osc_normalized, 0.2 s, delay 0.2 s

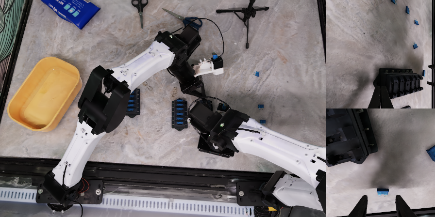R 138 -133 29, 1 0 -100, -23 -97 0, 39. L 308 -106 32, -39 -57 -72, -84 -11 54, 0. Camera -2 -5 845, 31 3 -95, 1 -100 -3

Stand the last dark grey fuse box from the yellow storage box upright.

[-0.001, 0.002, -0.001, 0.003, 0.001, -0.005, 0.14, 0.000, 0.000, 0.000, 0.000, 0.000, 0.000, 1.00]
